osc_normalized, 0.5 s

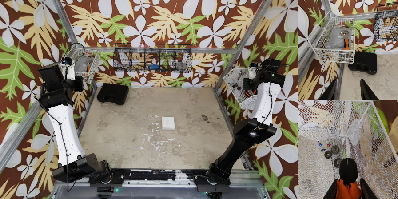R 445 -543 336, 59 -33 -73, -21 -94 26, 37. L 369 428 448, 90 15 -42, 9 -98 -16, 40. Camera -116 60 885, 63 0 -78, 1 -100 0

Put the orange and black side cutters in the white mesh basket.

[-0.057, -0.019, -0.148, 0.057, 0.043, 0.003, 0.99, 0.000, 0.000, 0.000, 0.000, 0.000, 0.000, 0.17]
